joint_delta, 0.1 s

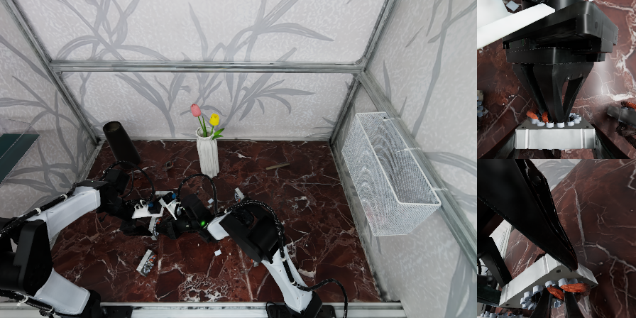R joints 49 128 65 36 -36 25, 271 165 47, 1 94 -35, 74 -24 -63, 14. L joints -6 92 58 -51 32 84, 270 184 75, -2 -54 -84, -100 1 1, 67. Camera -102 -110 867, 64 -1 -76, 0 -100 1

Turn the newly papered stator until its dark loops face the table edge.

R500500500500500500501 L500500500500500500460
